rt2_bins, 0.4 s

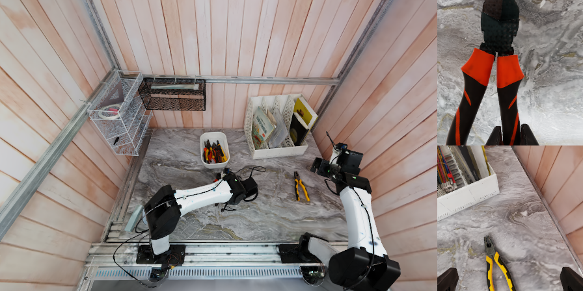R 303 -417 225, 68 -27 -68, -37 -93 0, 90. L 220 57 114, 42 26 -87, -2 -95 -30, 15. Camera -121 73 892, 63 -1 -78, -1 -100 1

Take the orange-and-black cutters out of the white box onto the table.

0 128 128 128 128 128 128 0 78 120 86 125 139 115 255
